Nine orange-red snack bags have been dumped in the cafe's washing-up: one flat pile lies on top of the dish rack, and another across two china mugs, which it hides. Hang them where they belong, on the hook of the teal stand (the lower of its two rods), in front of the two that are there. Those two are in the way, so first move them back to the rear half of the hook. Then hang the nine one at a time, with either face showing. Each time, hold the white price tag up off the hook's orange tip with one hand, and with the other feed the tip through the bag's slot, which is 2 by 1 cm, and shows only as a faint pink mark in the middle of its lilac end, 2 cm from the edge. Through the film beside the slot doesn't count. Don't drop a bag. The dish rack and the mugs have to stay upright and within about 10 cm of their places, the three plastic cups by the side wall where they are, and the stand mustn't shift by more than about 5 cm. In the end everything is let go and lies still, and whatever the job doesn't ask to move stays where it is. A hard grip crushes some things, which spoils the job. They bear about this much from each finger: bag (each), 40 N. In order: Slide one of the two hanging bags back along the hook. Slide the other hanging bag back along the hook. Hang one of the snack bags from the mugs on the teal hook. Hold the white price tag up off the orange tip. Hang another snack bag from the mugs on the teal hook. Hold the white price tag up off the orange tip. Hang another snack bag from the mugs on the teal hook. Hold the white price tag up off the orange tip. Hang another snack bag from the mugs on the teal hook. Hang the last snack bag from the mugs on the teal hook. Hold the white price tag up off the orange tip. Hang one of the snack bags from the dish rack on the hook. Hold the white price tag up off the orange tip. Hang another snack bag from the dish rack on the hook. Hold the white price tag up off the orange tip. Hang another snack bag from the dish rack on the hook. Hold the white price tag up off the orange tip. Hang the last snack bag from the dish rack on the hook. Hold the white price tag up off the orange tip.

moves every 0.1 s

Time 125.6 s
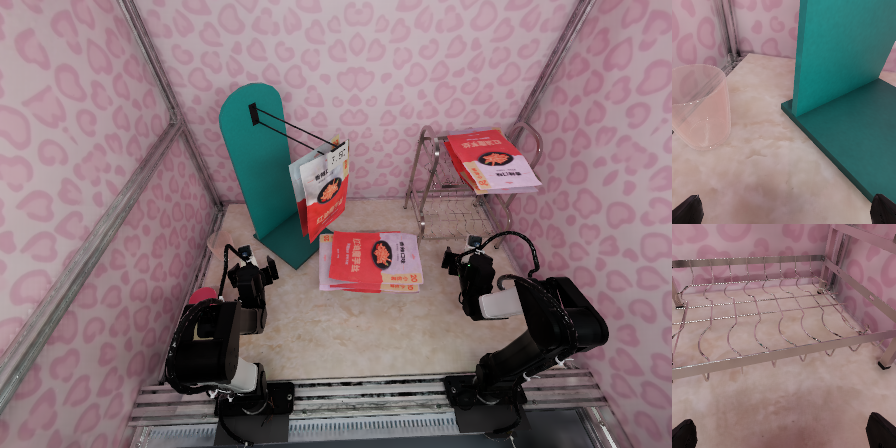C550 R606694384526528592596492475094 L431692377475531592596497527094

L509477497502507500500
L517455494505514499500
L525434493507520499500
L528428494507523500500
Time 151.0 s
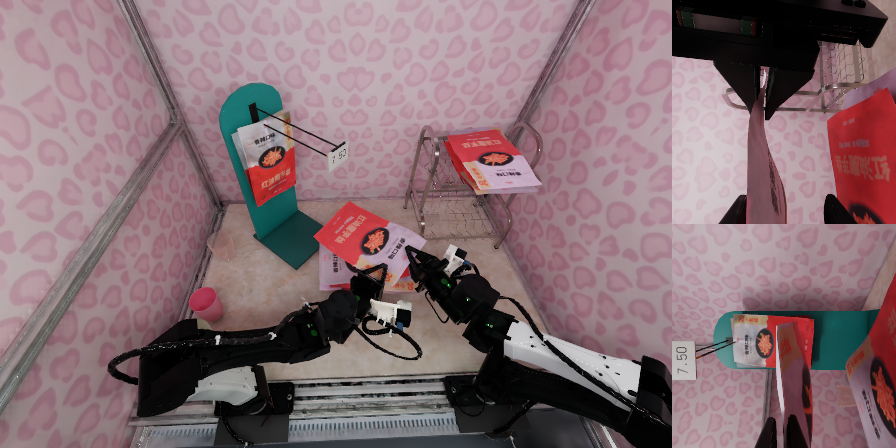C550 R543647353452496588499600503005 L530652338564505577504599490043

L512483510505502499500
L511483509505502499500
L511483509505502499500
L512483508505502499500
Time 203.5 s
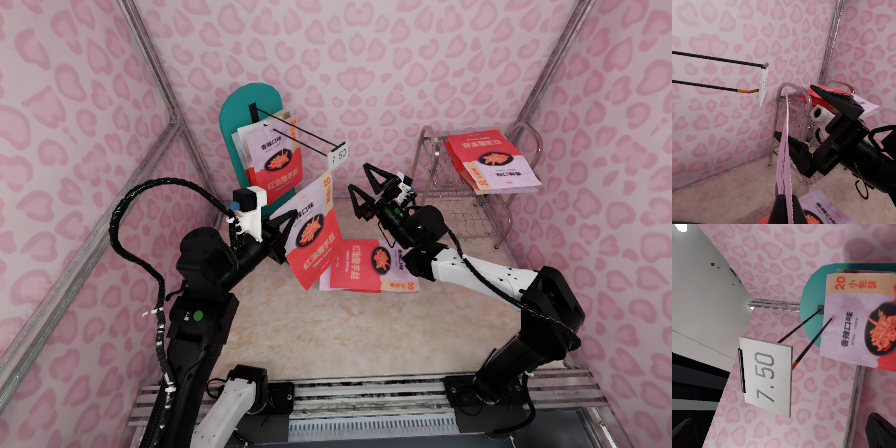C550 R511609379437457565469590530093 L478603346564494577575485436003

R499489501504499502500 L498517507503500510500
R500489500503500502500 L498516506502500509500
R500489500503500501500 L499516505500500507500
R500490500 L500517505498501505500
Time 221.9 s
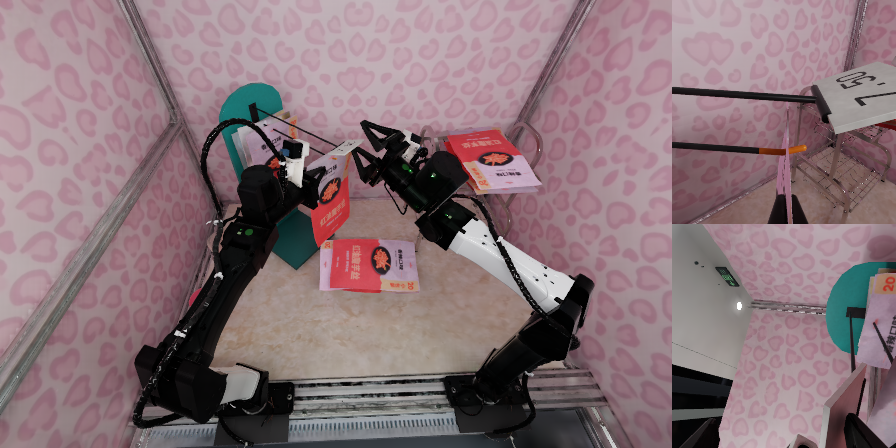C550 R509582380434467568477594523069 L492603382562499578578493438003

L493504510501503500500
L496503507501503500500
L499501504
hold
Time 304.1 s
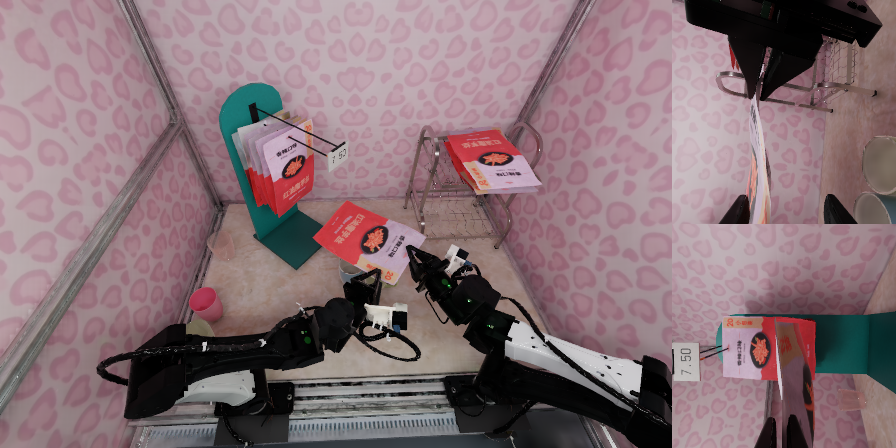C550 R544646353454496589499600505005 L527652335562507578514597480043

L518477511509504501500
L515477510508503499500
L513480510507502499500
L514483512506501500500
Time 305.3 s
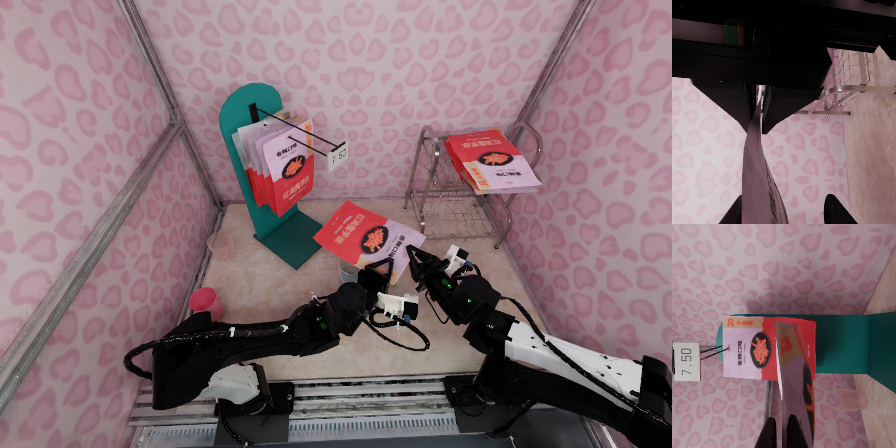C550 R544646353454495589499600505005 L534651342564505577503600491042

L505485504502501496494
L505485504502501496488
L505485504502500496488
L504487503502500496488
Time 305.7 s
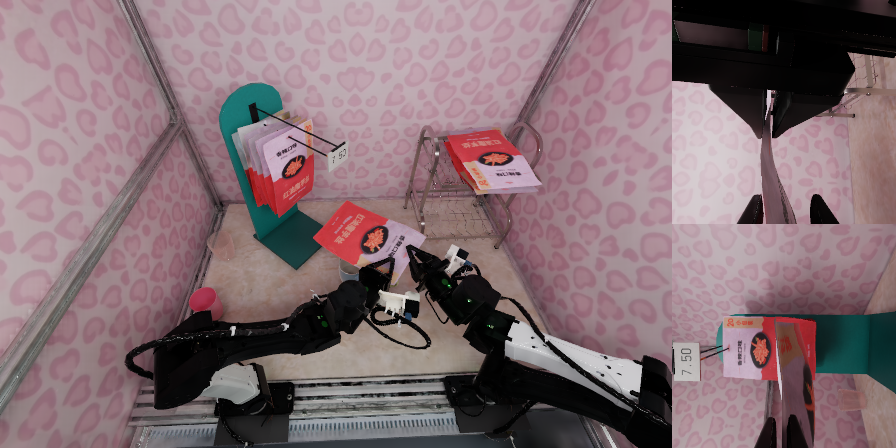C550 R544646353454495589499600505005 L535649342564503577505600492027

L502492501501500498488
L501497501500500499488
L500498501500500500489
R500502500 L500498501500500500491
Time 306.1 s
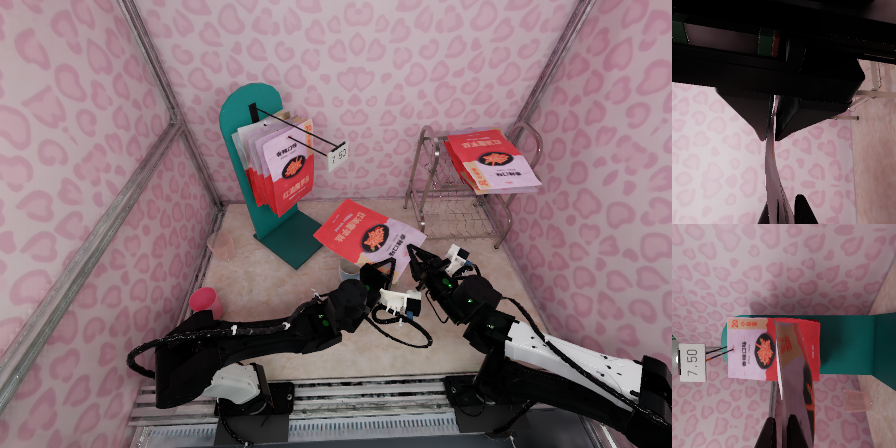C550 R544645353455494589496600505005 L535648343564502577506599492010

R500504500 L499498500500500499494
R499504500499499496500
R499504499500499496500 L500505499
R499504499499499496500 L500505499
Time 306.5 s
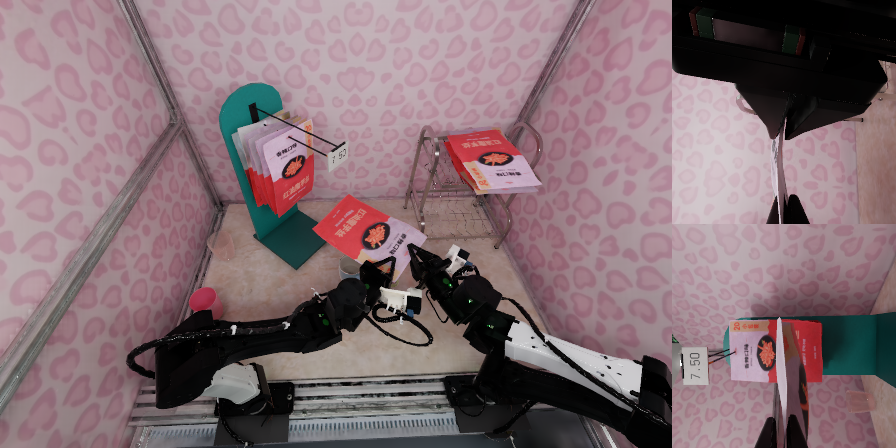C550 R544645353455494589495600505005 L535646343564500577508599493004

R499504499499499496500 L499505499
R499504499499499496500 L499505499
R499504500500499496500 L499505499
R498503500500499496500 L499504500
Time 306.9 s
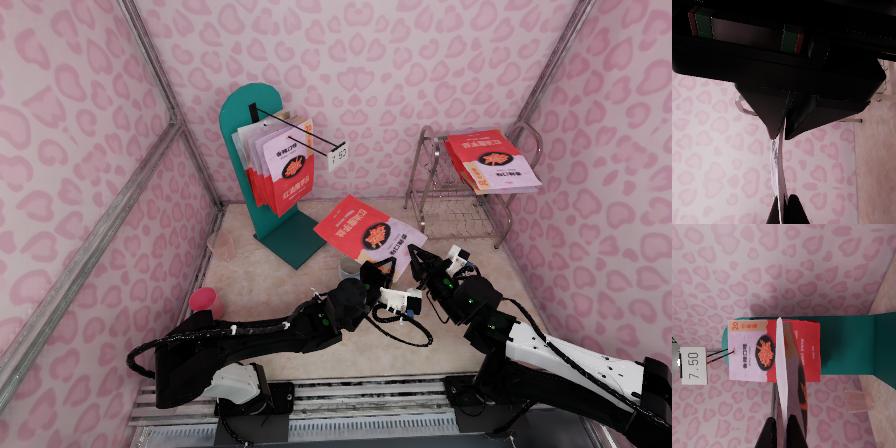C550 R544645353455494589496600504005 L535646343565500576508599493004

R498503500500499497500 L499504500
R497503500 L499504500
R498502500 L499503500
R498502500 L499503500
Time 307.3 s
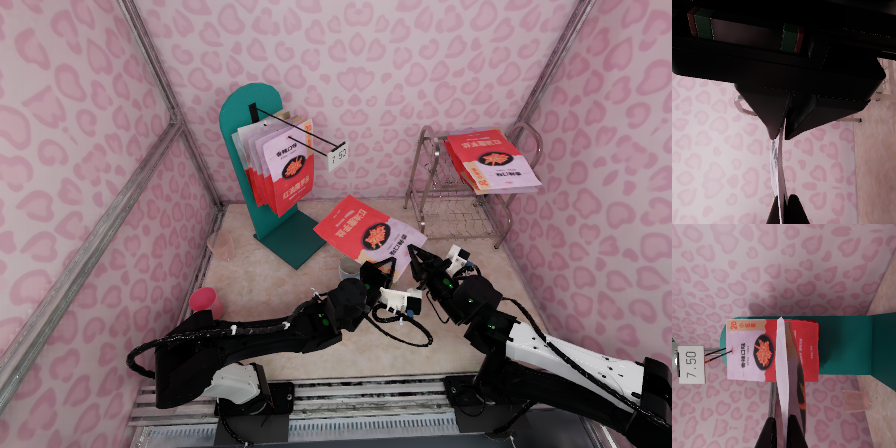C550 R544645353455495589497600504005 L535647343564501576508599492004

R498502500 L499503500
L499502499
hold
hold
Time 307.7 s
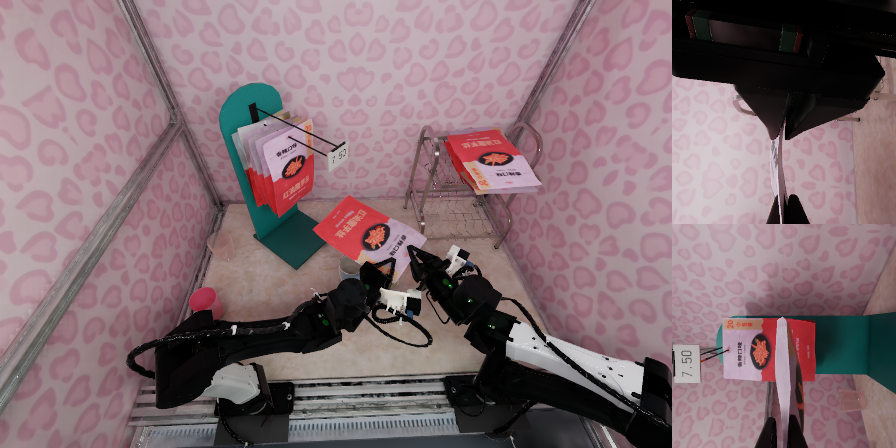C550 R544646353455496589499600504005 L535647343564501577507599492004

hold
hold
R500498500500500501540
R500498500500500501540
R501498501499501502528 L500497500
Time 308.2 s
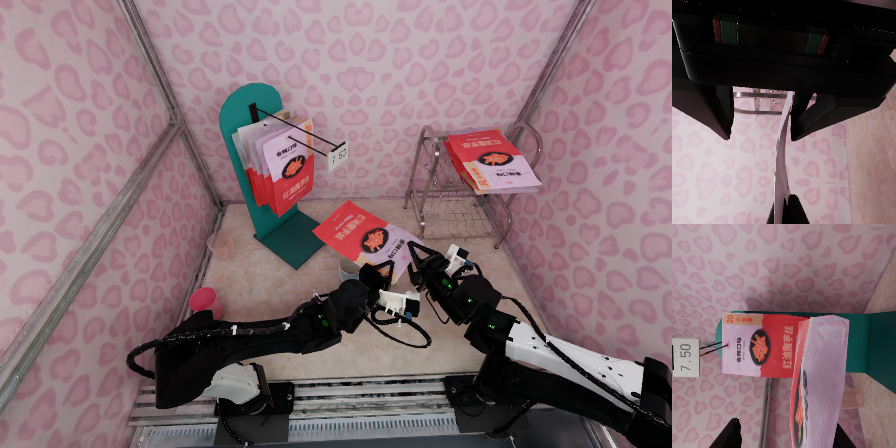C550 R543646352453495588501600506045 L535650343564505577504599490004

R502500501498502503507 L501490500502500497500
R503500502498502503500 L501489500502500497500
R503501502498502502500 L501488500502500497500
R503502501498502502500 L501489501502500497500
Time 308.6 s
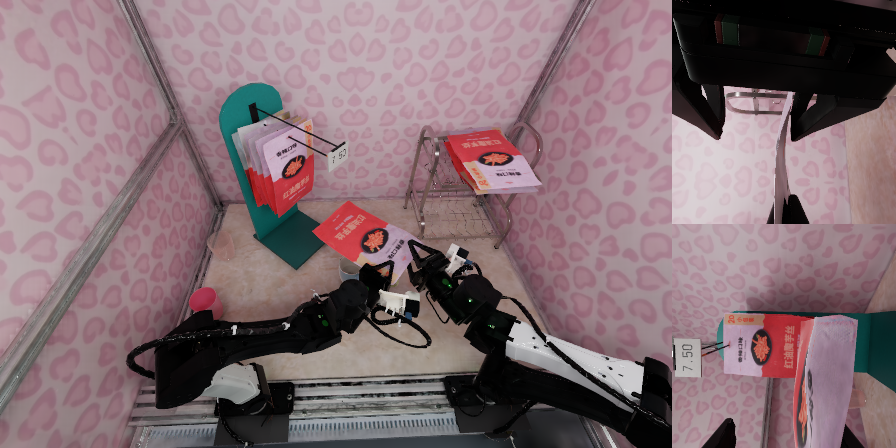C550 R543645352453495588500600505050 L535650343564505577504599490004

R502502501 L501489501502500497500
R505504494 L501489500502500497500
R509506486 L501489500502500497500
R511508481 L490481494498500492500
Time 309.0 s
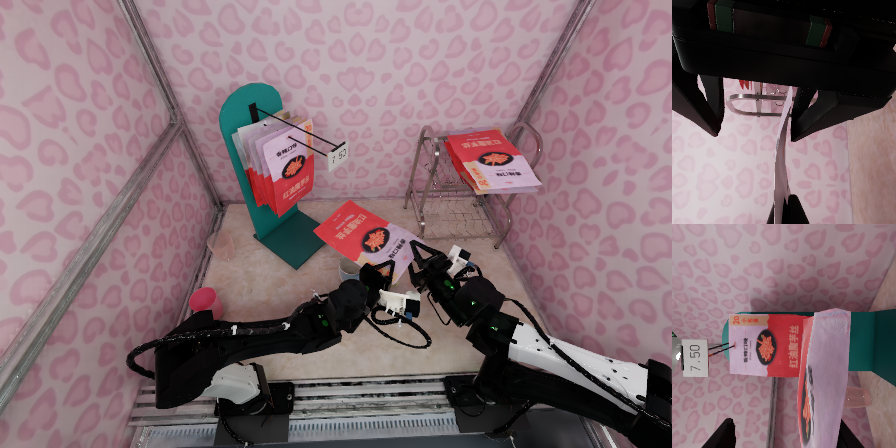C550 R544643350453493588496600506050 L535649342565503576506599491004

R512513480 L479475488493500489500
R511519485498501497500 L473475484491499487500
R508528490496502494500 L469475482488499486500
R506532492495501492500 L470483481486500486500
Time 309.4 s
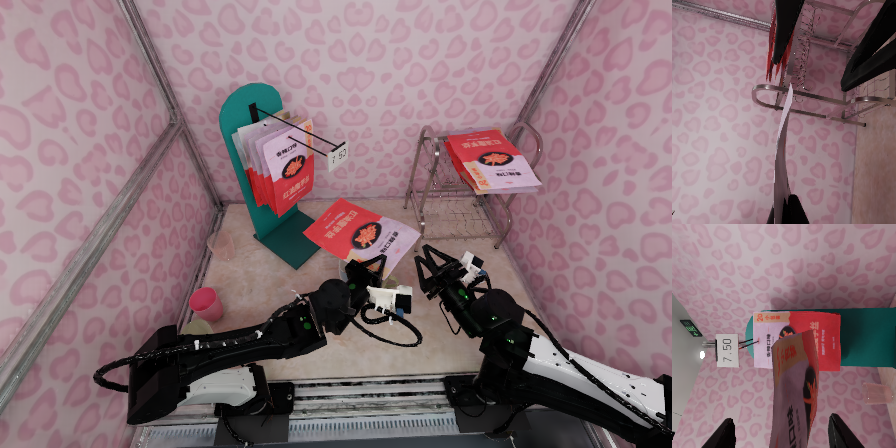C550 R549639344454486588489599510050 L527636338564497577522597486004

R503531493495501491500 L474493482484501490500
R498526499496500492500 L473494483483501489500
R493521505498499493500 L472493484482501488500
R491520508498498493500 L477494487484500490500
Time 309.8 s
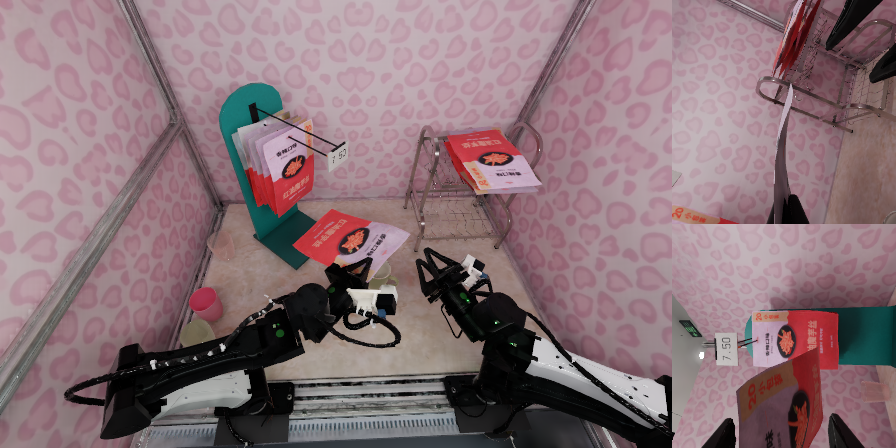C550 R549640342454486588489599510050 L518631333565497576533591475004

R486511511501496495500 L475488490483500487500
R484502513503495497500 L472484493482501484500
R480493516506493499500 L469483497480501482500
R478484516507492501500 L468483501480502480500
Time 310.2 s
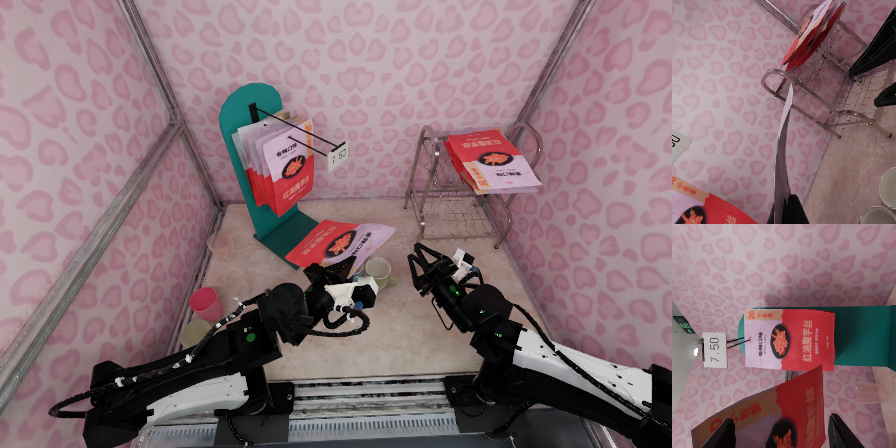C550 R544641348452487587491599510050 L507623330564497577550578462004

R476475517509491503500 L471486508479502480500
R475471517510491504500 L475491511478504480500
R474470519510491505500 L480494512478505480500
R474469519510491505500 L483493510478507479500
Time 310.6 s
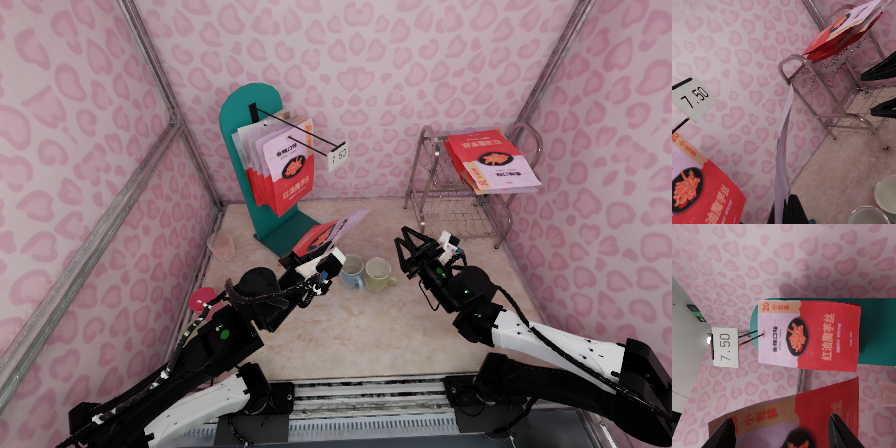C550 R536634356448479583486598516050 L495618337559498580566559453004

R481477512508492503500 L492494503483508484500
R481478512507492503500 L493491502485509483500
R480478515507492503500 L491488503486509482500
R480482516506493502500 L491487503487507483500
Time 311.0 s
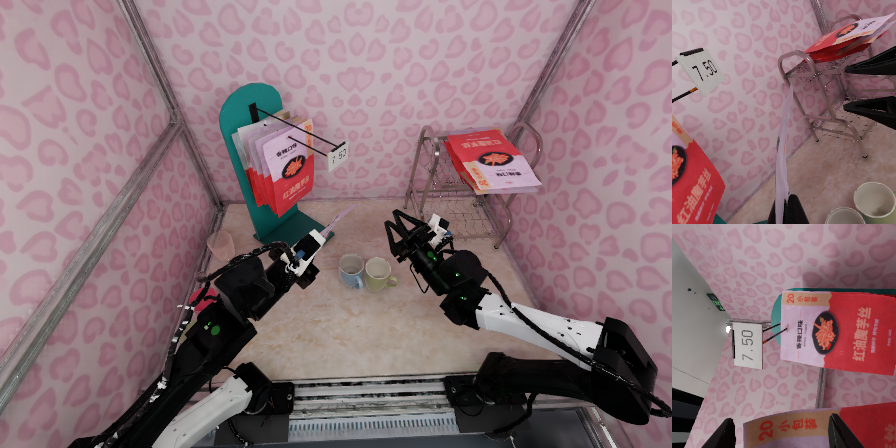C550 R530625362445470578480595523050 L489617341560501580573541445004

R478483518505493502540 L489484504487506482500
R477481518505493502540 L491483504487507481500
R479481518505494502525 L492484505488508482500
R478482520505494501505 L489484507487506481500
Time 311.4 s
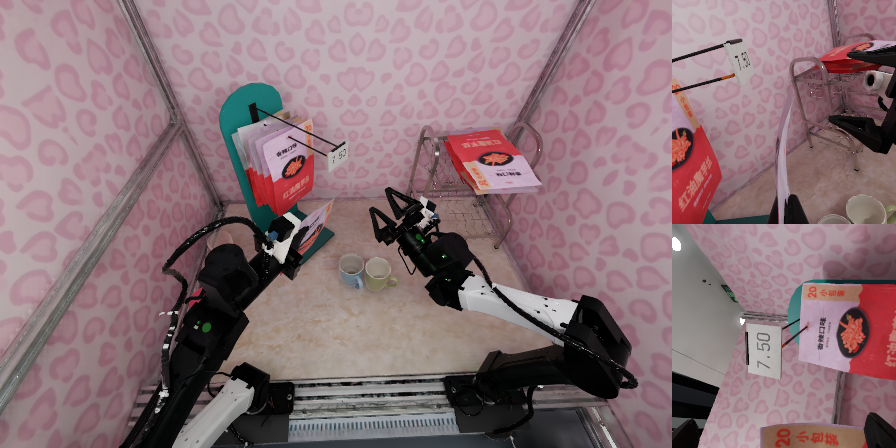C550 R523616368442463573474593527092 L483612344560499580578523442004

R479485520505494501500 L491484505487508481500
R479486520505494501500 L492485505487507482500
R485495513503495499500 L498488501491507486500
R488498511502496499500 L502491499493507489500
